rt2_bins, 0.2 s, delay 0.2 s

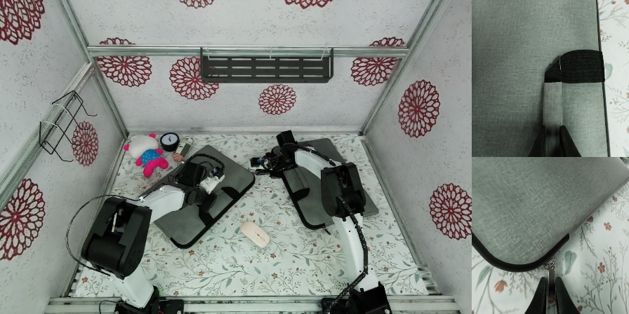R 508 -51 20, 15 66 -74, 95 11 29, 10. L 364 137 56, 41 -37 -83, -67 -74 0, 13. Camera -118 56 873, 64 -1 -77, -1 -100 0

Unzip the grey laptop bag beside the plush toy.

0 107 136 127 127 128 125 255 128 128 128 128 128 128 255
